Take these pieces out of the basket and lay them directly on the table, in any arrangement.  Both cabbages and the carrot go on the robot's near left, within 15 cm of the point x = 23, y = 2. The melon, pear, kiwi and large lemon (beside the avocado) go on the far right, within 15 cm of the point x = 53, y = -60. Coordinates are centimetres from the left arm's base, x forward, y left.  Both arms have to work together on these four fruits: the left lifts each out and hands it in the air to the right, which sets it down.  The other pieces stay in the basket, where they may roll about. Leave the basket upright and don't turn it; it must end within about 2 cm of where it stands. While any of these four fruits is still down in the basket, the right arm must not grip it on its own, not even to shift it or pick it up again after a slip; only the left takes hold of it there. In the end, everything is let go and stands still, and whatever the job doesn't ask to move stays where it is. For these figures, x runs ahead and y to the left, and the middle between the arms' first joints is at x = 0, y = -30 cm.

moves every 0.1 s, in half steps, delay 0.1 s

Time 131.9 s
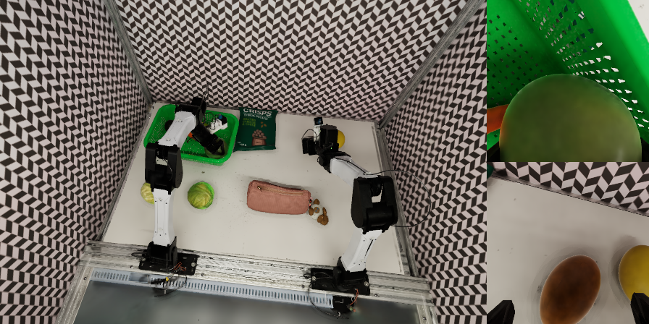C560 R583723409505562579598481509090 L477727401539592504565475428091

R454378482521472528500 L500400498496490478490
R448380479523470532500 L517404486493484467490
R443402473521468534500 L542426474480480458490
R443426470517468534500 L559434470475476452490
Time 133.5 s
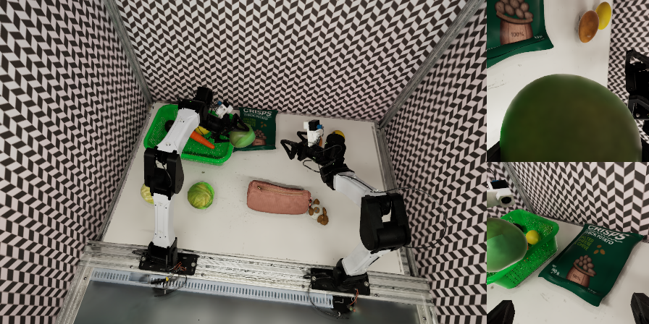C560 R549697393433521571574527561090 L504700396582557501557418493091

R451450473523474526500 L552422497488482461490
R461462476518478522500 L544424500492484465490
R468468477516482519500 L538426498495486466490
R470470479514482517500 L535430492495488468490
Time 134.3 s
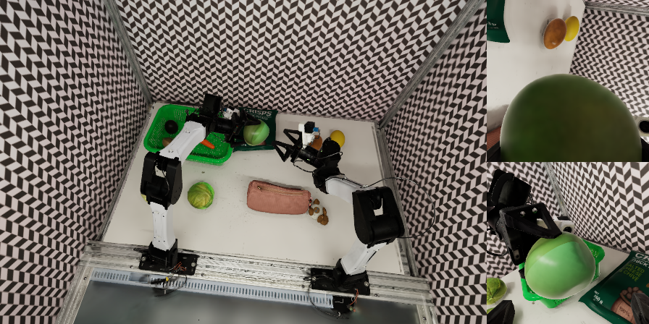C560 R537689388419498559556531577090 L516694395592539509537409520091

R482488486507490509500 L519444486504498480490
R480488484507490509500 L521442486504498480490
R484488485507492507500 L519442486506498481490
R491490489507494505500 L513444487510500483490
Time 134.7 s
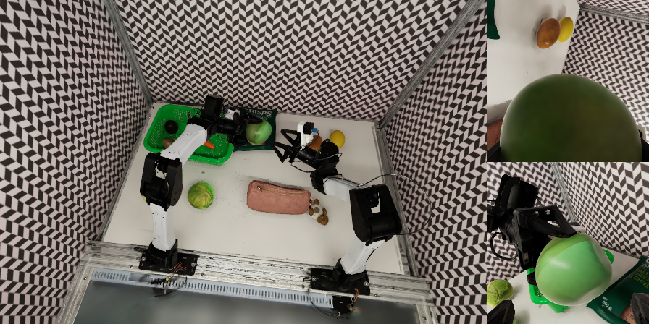C560 R535688387417494556551532580090 L519693395593535510531409526091

R495492492504496504500 L507446487513502487490
R499496494 L503450490515504488490
R500498496 L501452488515504490490
L501454488515504490490
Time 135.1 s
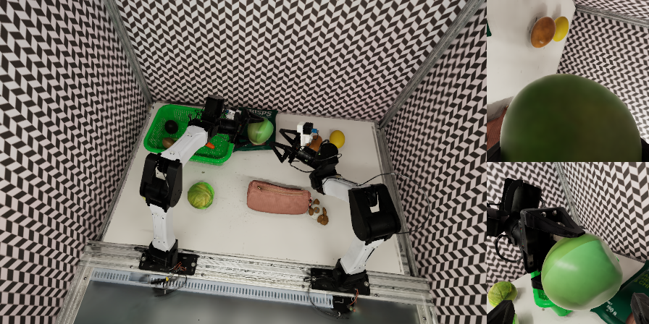C560 R534687386417491555550531581090 L520692395594533511529408528091

L501456486515504490490
L501460488513504493490
L501472492510504495490
L502488496
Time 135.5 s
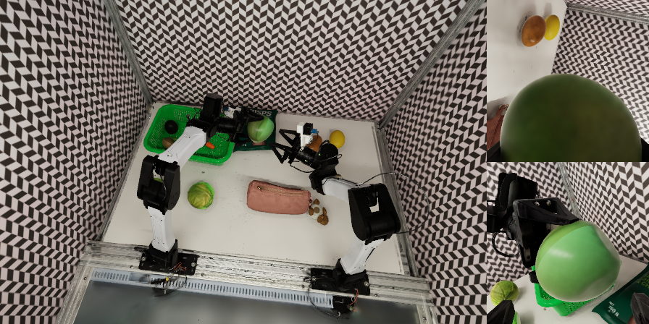C560 R534687385416491553548531582090 L520686394595529512526406523091

hold
L502506500
L502506502
R487500515 L500506502
R475498529 L500506502
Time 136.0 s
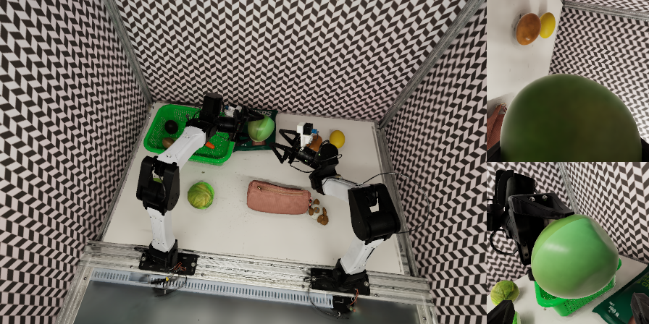C560 R534687385416491553548531582090 L520685393595528512525406521091

R461492536 L500506502
R459482536 L500506502
R465480532 L500504502
R475484529 L500504502
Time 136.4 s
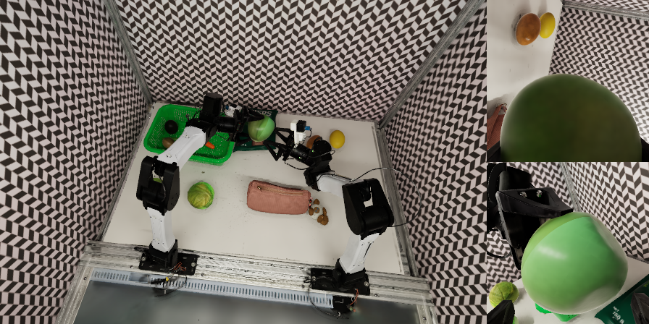C560 R528688389415491552547532583090 L520685393595528512525406521091

R481488528 L500504502
R482488524 L500504502
R482486522 L500504502
R482486522 L500504502
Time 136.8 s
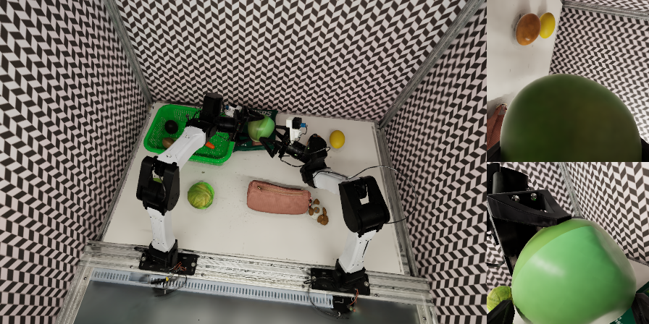C560 R525688391415491552547532582090 L520685393595528511525406521091

R482486522 L500504502
R484488520 L500504502
R487488515 L500504502
R493488513
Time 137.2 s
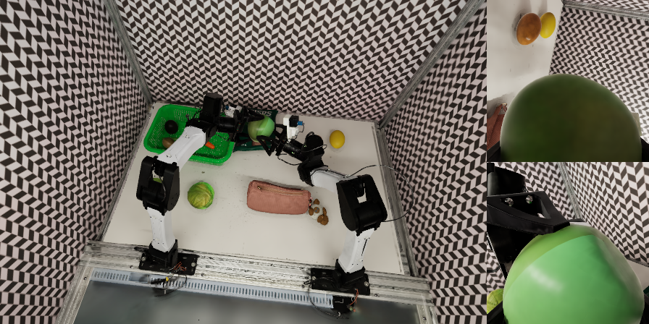C560 R523688393415491552547533582090 L520685393595528511526406521091

R495486511
R495486511
R495486511
R495486509
R497488506
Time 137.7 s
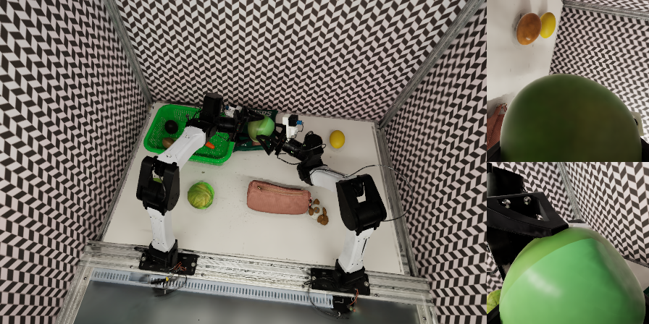C560 R522687394415492553548533582090 L520685393595528511526406521091

R498492504
R498492504
R498490502
R500492502
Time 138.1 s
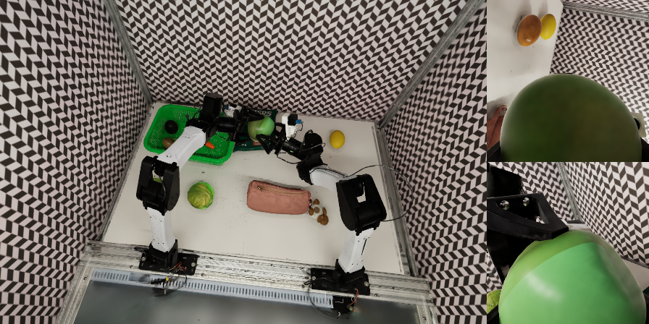C560 R522687394416492553548532581090 L520685394595529512526406521091

R500492500
R500492500
R500492500
R500494500
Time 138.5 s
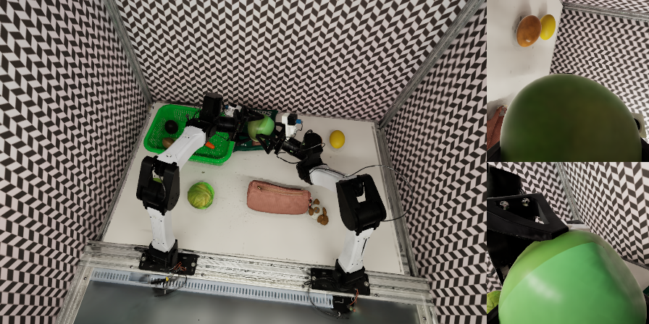C560 R522687395416492554549532581090 L520685394595528512526406521091

R500494500
R500494500
R500494500
R500494500
R500494500
R500494498
R500494498
R500494498
R500494498
R500494500
R500494500502500500460
R498494500502500500460
R498494500502500500460
R498494500502500500460
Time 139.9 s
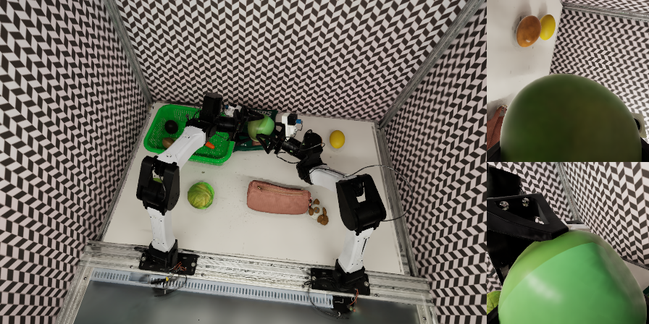C560 R522687395416492554549532581089 L520685394595528512525405520091

R498494500502500500460
R498494500
R498494500
R498496500
R498496500 L500504498
L500504498
L502504498
L502504498
L502504498498500500514
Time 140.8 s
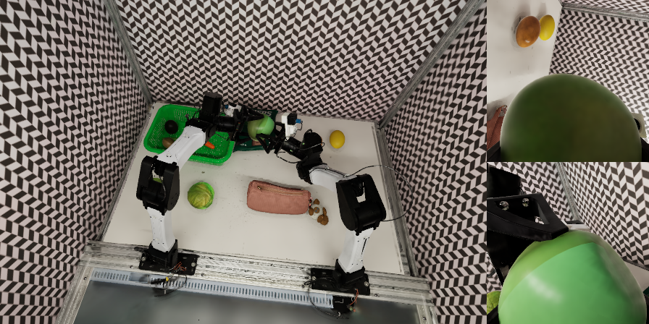C560 R522687395416492554549532581089 L520685394595528512525405520091

L502504498
L502504498
L500504500
R506502501 L496506504
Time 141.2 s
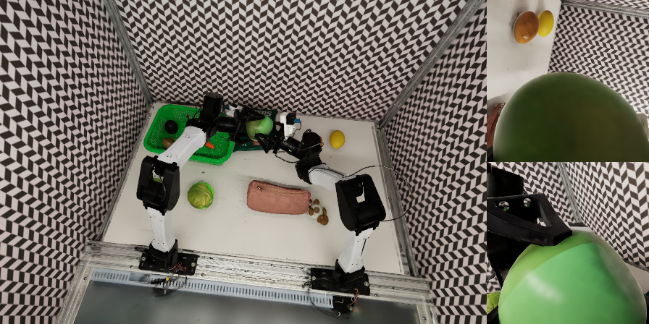C560 R521686394416492553549531582089 L520685393596527510525405521094

R508502501 L495506507
R526508503 L466498503
R545514506 L438490500
R562522502496498496490 L411490499499494508500
R585530508493502495490 L388490501498488516500
R596530511493508493490 L384490505498482520500
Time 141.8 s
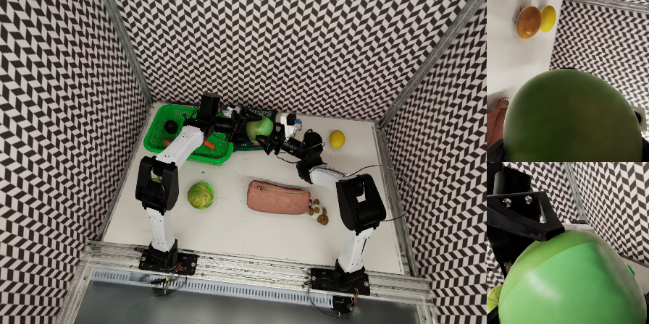C560 R523687394414493550546530583089 L516686392595529508526406523094

R594536499489506487490 L402486506502482524500
R578554476480496480490 L424470506511486525500
R569562467474492476490 L435460509517486526500
R573570465469492475490 L435464510517486528500
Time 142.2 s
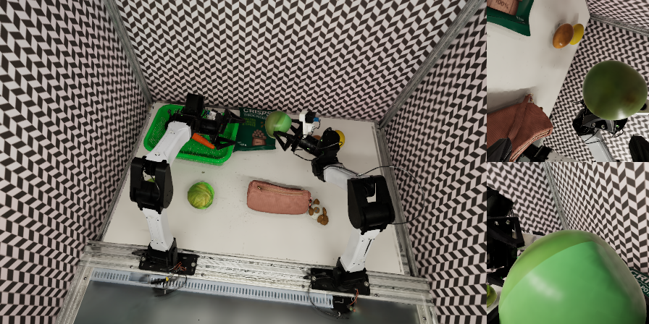C560 R540687398418495557554526580089 L502692393590542512536413535094

R581582466465494475490 L427476517515482531500
R579590464461492476490 L428478519515482533500
R577594462459492476490 L430480521515480533500
R574590458459490476490 L430482521513480533500
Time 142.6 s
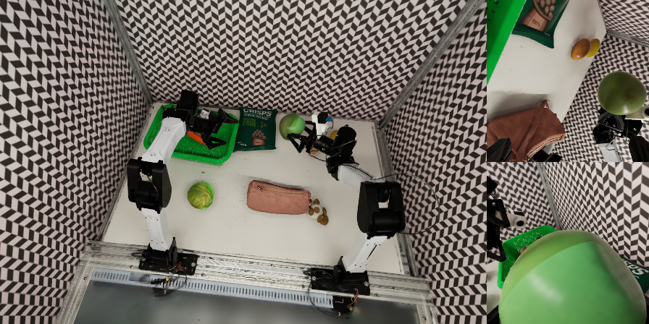C560 R554691398419507559559523578089 L494694394582555517546420539094

R574578458462490478490 L428484523511480533500
R574566456464490477490 L426482525514480535500
R574562452466490479490 L424486528514480535500
R571564447464490481490 L426494527510480535500
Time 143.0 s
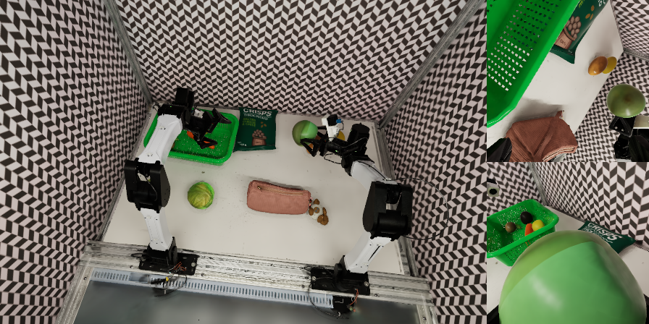C560 R568699398423524559563521574089 L486696395571567522554429544094

R569568445462490484490 L425496530510480535500
R569574443460490486490 L425496532510480535500
R565582443457490488490 L423500532508480535500
R565594441453492489490 L421502530506480536500
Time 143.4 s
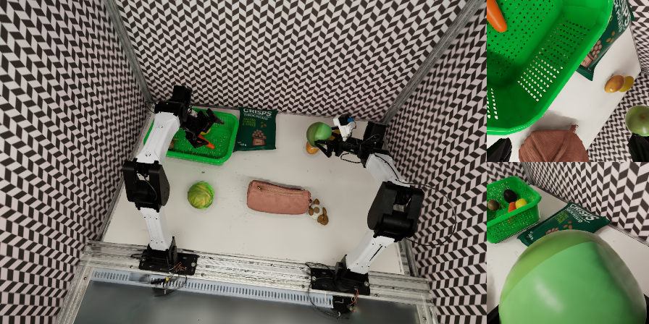C560 R582701397428537558567514573089 L478699397557578525561439550094

R564598439451494491490 L421502532506480536500
R564594437453496491490 L421500530508480535500
R562592440455496492490 L421500530508480535500
R560592440457496492490 L421500530508480535500
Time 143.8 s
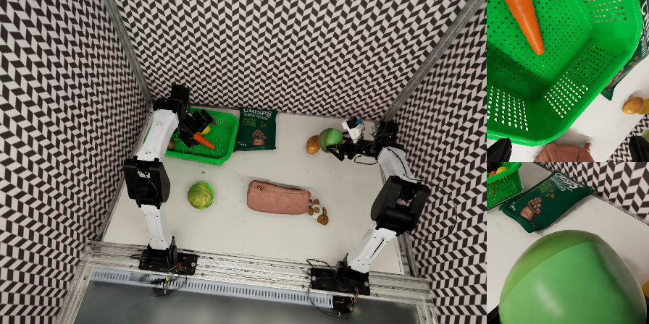C560 R596709396434551555569512571089 L470703399542587526566451556094

R556590440457496494490 L419498532508478535500
R550596439457496496490 L417500532506478538500
R544598439460498498490 L413500531506476538500
R534594440460498502490 L417496530506476536500
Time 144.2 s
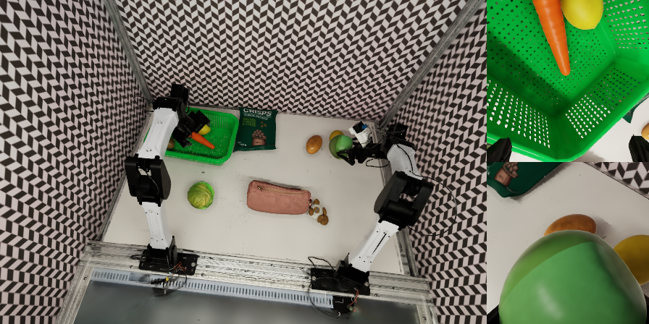C560 R609718395442563551571509570089 L462707401527593526569463562094

R523598443464498506490 L408502529504474540500
R513600448467498507490 L401504532505470546500
R497580450471498511490 L393510533503468550500
R487558453473500515490 L391514531503468550500
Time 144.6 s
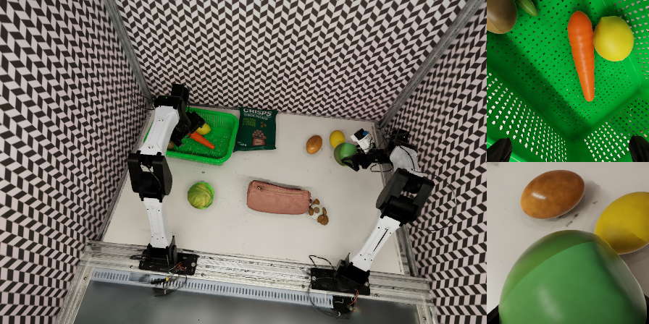C560 R617729393447571547572508569089 L453712403508597524569478569094

R480538456476500516490 L410500527506474540500
R477530454478500518490 L416496524508476537500
R475530454476500520490 L422492526509478533500
R475530454476500520490 L424492528509478533500
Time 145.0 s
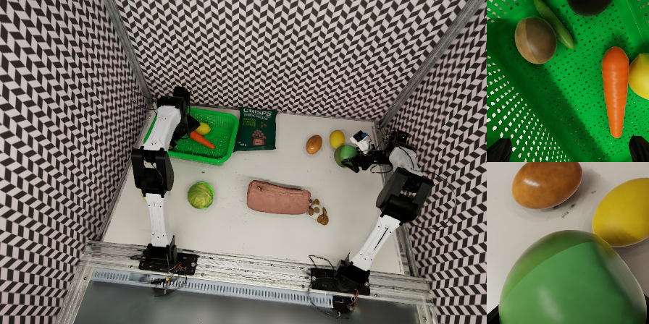C560 R618731393448572546571507570089 L443717405488597520566493575094

R475530454476502520490 L434490525509480527500
R476526460480500520490 L442490522510482523500
R479516468483500516490 L448486519510484521500
R484504481491500511490 L452486519512486519500
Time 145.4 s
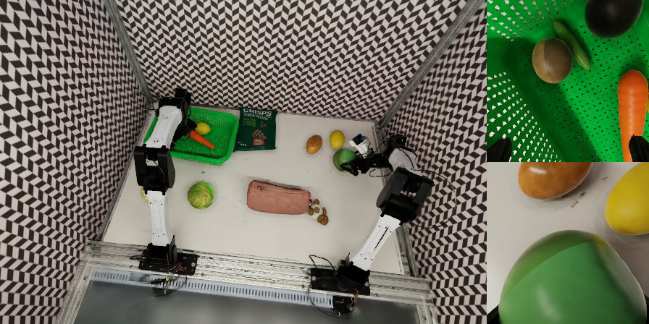C560 R617734390445572542571514569089 L438721406478596517562500578094

R486504485491500509490 L454490519510486517500
R489504489493500507490 L454492521512488517500
R493504493494500505490 L456494518510488515500
R496502496 L456494518510488515500
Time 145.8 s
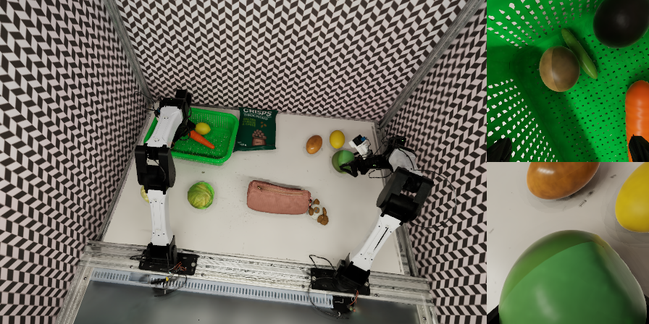C560 R615734388442571540571519568089 L436722406473595517560504580094

L459492516509488513500
L463488516511490511500
L465482515511492511500
L467480515511492509500
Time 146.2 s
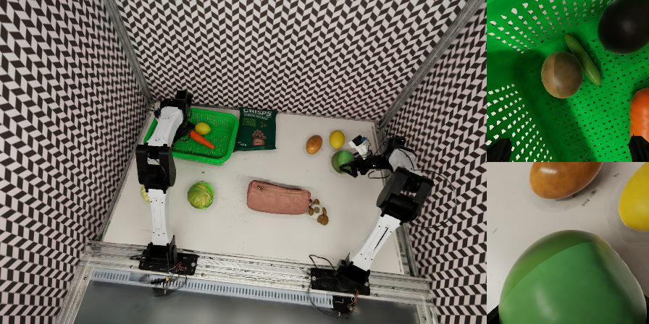C560 R615734387442571539570520568089 L435724407470594516559505581094

L467480513511492509500
L469480513511492509500
L473482513509492507500
L483484508507496505500
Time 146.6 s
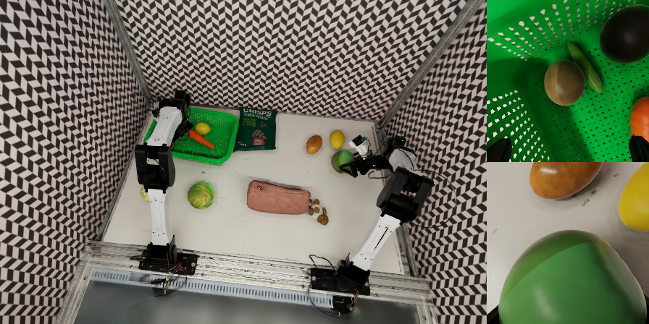C560 R615734387442571539570520568089 L432723408468593517557505582094

L493486507506498501500
L499488506
L500488504
L502490502
